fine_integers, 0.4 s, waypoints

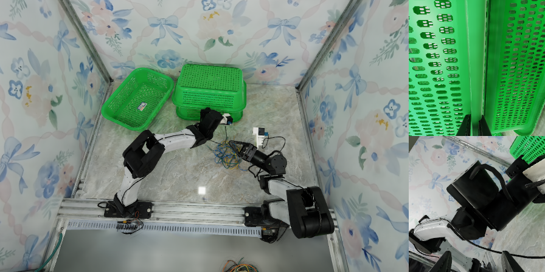R 244 -127 236, 45 88 16, 42 -5 -91, 50. L 460 -25 148, 93 -2 -38, -38 1 -93, 10. Camera -125 -18 998, 46 1 -89, 4 -100 2
24369,-12668,23552,-14494,477,-7207,4989,46025,-2488,14757,-14758,15077,-10122,972

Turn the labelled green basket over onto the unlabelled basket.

24764,-12964,23489,-14226,957,-7564,5214,47656,-3450,15420,-14224,14511,-10414,0
